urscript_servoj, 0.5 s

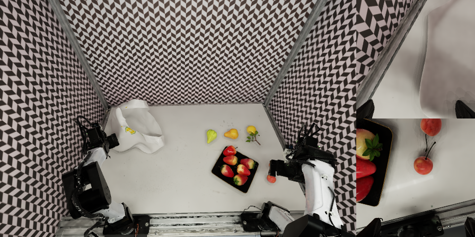R joints -28 60 55 -76 -1 -12, 155 -383 155, 12 -6 -99, -29 -96 3, 90. L joints 23 88 49 -4 -1 -1, 380 466 109, 65 28 -70, 40 -91 1, 89. Camera -108 65 889, 63 0 -77, -2 -100 -2
servoj([-0.4950, 1.0411, 0.9537, -1.3316, -0.0250, -0.2084]) # right
rq_move(4) # right
servoj([0.3969, 1.5397, 0.8481, -0.0737, -0.0147, -0.0234]) # left
rq_move(6) # left

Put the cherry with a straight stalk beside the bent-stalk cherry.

rq_move(2) # right
servoj([0.4137, 1.4325, 0.8169, -0.1624, -0.0001, 0.0085]) # left
rq_move(4) # left
